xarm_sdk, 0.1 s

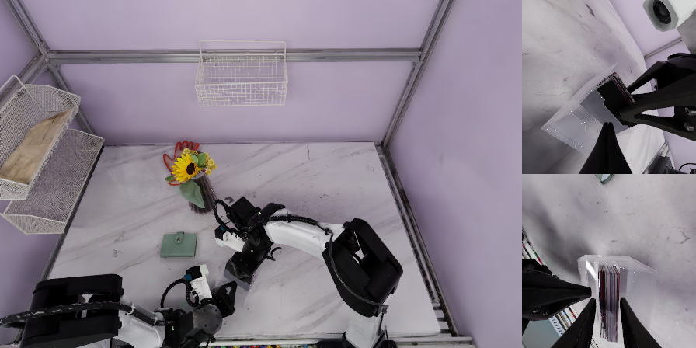R 209 -16 64, -14 34 -93, 80 -52 -31, 29. L 169 11 47, 77 -47 -43, 2 -66 75, 0. Camera -115 -65 882, 63 -1 -78, -2 -100 0
right.set_servo_cartesian([208.7, -16.2, 64.2, -161.3, -11.6, 53.0])
right.set_gripper_position(258)
left.set_servo_cartesian([168.6, 11.0, 46.5, 119.9, -29.5, 42.5])
left.set_gripper_position(0)

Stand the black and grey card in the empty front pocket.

right.set_servo_cartesian([210.8, -14.9, 64.7, -161.5, -12.1, 53.0])
right.set_gripper_position(252)
left.set_servo_cartesian([167.4, 15.2, 39.8, 121.8, -30.1, 41.4])
